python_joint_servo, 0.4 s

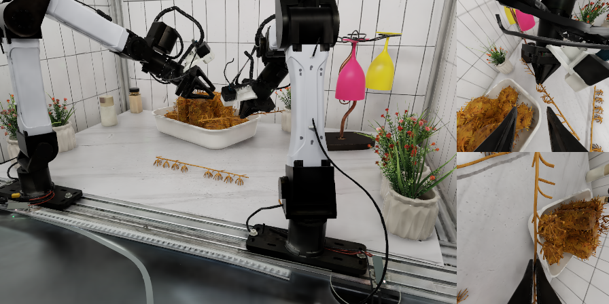R joints 21 110 86 -39 -28 -112, 401 -65 124, 20 58 -79, 57 59 58, 3. L joints -26 93 63 -5 29 36, 373 26 188, 42 -76 -50, -91 -32 -27, 42. Camera -503 -342 385, 87 31 -37, 34 -94 -1
right.servo_j([0.360, 1.920, 1.504, -0.675, -0.495, -1.947])
right.gripper.move(0.003)
left.servo_j([-0.446, 1.617, 1.104, -0.082, 0.508, 0.629])
left.gripper.move(0.042)

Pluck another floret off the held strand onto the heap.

right.servo_j([0.360, 1.920, 1.504, -0.670, -0.497, -1.949])
right.gripper.move(0.000)
left.servo_j([-0.471, 1.571, 1.063, -0.102, 0.521, 0.644])
